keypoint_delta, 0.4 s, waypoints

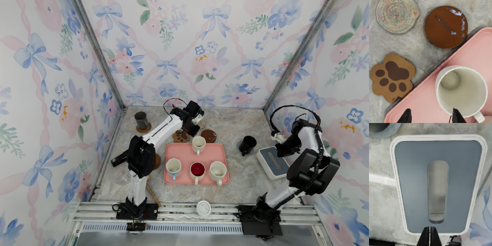R 540 768 393, 0 100 -1, 97 1 25, 4. L 58 727 523, 28 91 31, 75 0 -67, 39. Camera 902, 1 78 63, 100 -1 0

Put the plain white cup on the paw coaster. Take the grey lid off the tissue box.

R500500500504500501496500498 L508525500488509480482509487
